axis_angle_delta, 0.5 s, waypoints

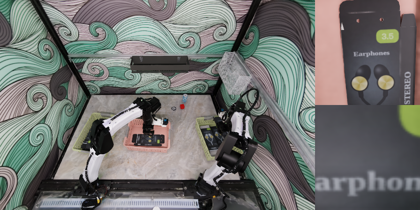R 303 -487 126, 20 -12 -97, 12 -98 15, 70. L 310 -23 128, -1 -17 -99, -100 5 1, 85. Camera -133 -66 883, 65 1 -76, 0 -100 -1

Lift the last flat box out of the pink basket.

right position: 0.7 -1.1 -7.6; rotation: 0.77 0.64 -0.05 6.4; gripper: 6.6
left position: -0.3 -8.3 -9.2; rotation: -0.98 0.07 0.20 13.6; gripper: 8.4
